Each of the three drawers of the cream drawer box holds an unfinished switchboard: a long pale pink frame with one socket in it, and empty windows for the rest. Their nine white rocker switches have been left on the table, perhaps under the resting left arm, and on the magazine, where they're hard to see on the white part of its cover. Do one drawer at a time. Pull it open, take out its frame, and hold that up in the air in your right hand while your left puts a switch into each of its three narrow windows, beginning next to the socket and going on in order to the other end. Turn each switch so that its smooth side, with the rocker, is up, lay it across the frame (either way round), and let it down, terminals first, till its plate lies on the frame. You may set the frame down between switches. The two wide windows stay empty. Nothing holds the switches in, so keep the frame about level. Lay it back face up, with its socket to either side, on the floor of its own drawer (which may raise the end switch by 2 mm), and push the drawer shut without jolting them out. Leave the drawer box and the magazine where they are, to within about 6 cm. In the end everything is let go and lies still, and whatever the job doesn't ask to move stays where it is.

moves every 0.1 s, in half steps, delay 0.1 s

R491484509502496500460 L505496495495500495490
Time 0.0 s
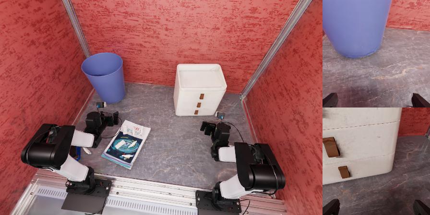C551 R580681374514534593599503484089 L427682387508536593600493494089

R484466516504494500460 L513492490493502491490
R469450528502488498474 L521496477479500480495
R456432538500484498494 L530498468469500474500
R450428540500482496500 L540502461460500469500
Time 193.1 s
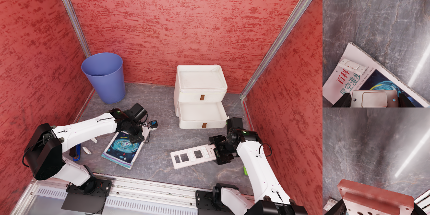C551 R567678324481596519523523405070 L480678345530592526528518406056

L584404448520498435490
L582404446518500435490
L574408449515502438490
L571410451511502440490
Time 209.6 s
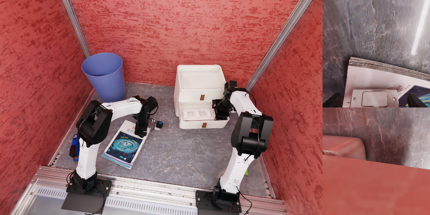C551 R585682386491596525505525403072 L477699365496600500493499400060

R500500500500500500508 L500500500500500500460
L500498500500500500460
L500500498500500500460
L500498500500500500460
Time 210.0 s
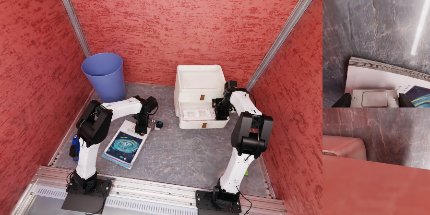C551 R585682387491596525505526404081 L477699365496600500493499400057

L500498500
L500500498
L500498500
hold
R502486498502500498500
R504470500
R505450491
R506430483
R509410477
R511392473508498497500
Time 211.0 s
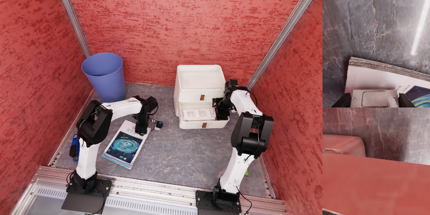C551 R585679385490597523505524403081 L477699365496600500493499400057

R506392469511490495460
R506402463515486492460
R503426461521476487478
R500446468524470485500
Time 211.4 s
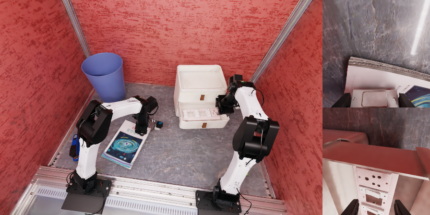C551 R585666381491596528510529405041 L477699365496600500493499400057

R498460470530464480500
R499464478536460478500
R495462476539456475500
R493458477541454473500
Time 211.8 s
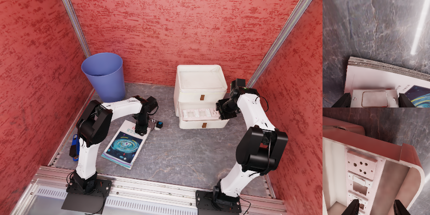C551 R583666372493594533528534410041 L477699365496600499493499400057

R491458475543454471500
R491460473541454469500
R489462473541456469500
R487462473540456467500
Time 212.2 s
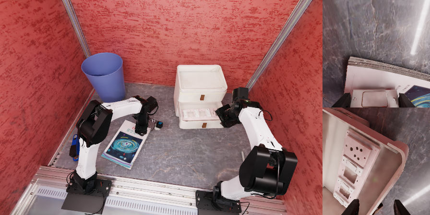C551 R582665364495589545550541424041 L477699365496600499493499400057

R487464473540458467500
R487464473540458465500
R489462479542460463500
R488464485542462463500
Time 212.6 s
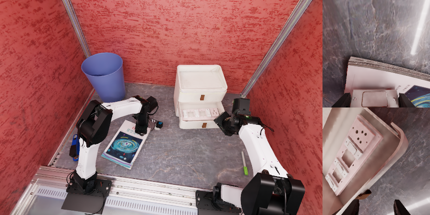C551 R579664356496583556569543441041 L477699365496600500493499400057

R489468493542466463500
R488470501544468462500
R489472509544470462500
R488470518546470462500
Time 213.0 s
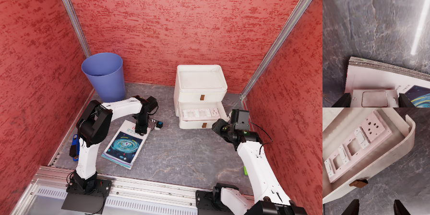C551 R575666352497575566583539460041 L477699365496600500493499400057

R487466526550472462500
R486464532552472460500
R484468534554474459500
R482470538554476459500
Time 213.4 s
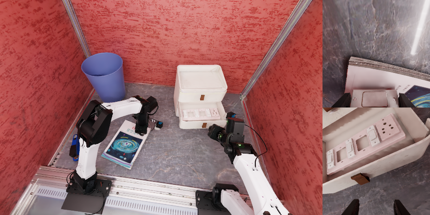C551 R572669352497564576593529479041 L477699365496600500493499400057

R482476534550480464500
R483478530545482468500
R487472528543486473500
R489468527542488477500
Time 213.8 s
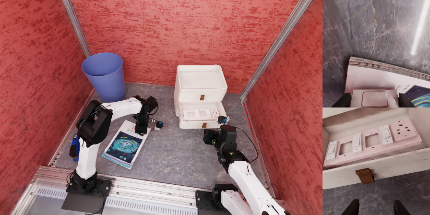C551 R568675353496556583598517493041 L477699365496600500493499400057

R489464527542488479500
R489462529542490479500
R491468523534492482500
R494470519526494485500
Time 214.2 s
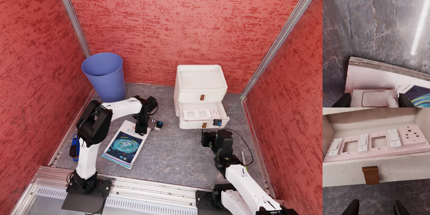C551 R566678354495548587600508501041 L477699365496600500493499400057

R498470516523496489500
R500474514519498492500
R499482510515498492500
R499484508513498492500
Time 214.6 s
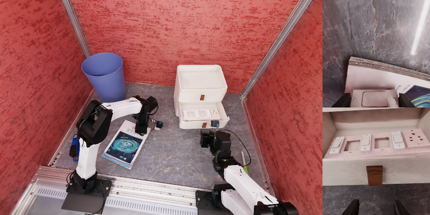C551 R565679355495546589600504503041 L477699365496600500493499400057

R499484508513498492500
R499482508513498494500
R499478510514498496500
R499472510514498498500
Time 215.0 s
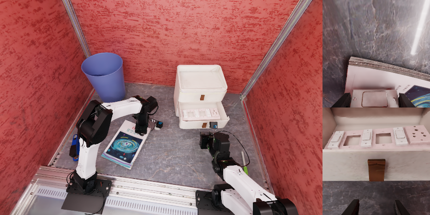C551 R565681354495547588600501504041 L477699365496600500493499400057

R499468512514500498500
R499470510514500498500
R499470510514500498500
R499472510512500499500
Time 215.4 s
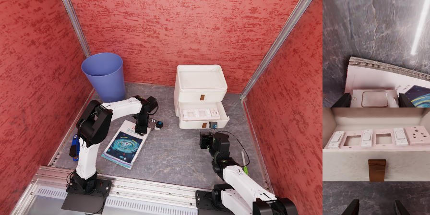C551 R565680355495545589600501505041 L477699365496600500493499400057

R501478508510500501500
R500484504506500501500
R500490502
R500496502
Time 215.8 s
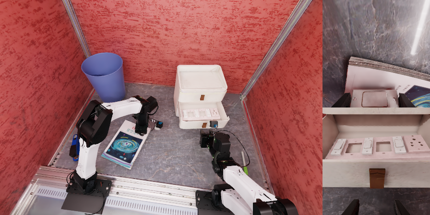C551 R565677355495541591600501505041 L477699365496600500493499400057

hold
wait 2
R498502518
R496502537500500500500
R496494565506498501500
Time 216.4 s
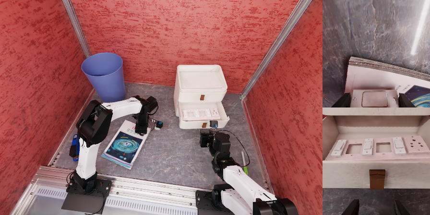C551 R565680357496544590600500505041 L477699365496600500493499400057

R494476585514498500500
R496464571518500502500
R495462573518498502500
R495466579516498502500
